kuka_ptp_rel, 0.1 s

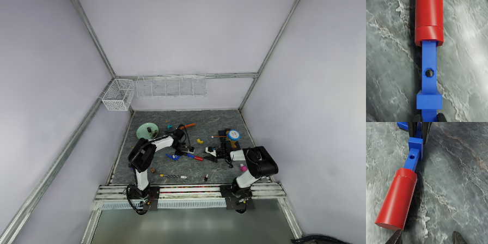R joints 7 93 23 11 -58 -57, 241 -130 26, 18 87 -45, 98 -18 4, 43. L joints -36 108 67 -36 28 69, 253 21 29, -15 -50 -85, -95 31 -2, 12. Camera -108 38 889, 62 0 -78, -2 -100 -1

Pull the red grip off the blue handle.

R: PTP_REL {A1 0.05, A2 0.02, A3 0.03, A4 -0.01, A5 -0.04, A6 -0.21}
R: GRIP(44.1)
L: PTP_REL {A1 -0.01, A2 -0.20, A3 0.10, A4 0.14, A5 -0.10, A6 -0.05}
L: GRIP(24.7)
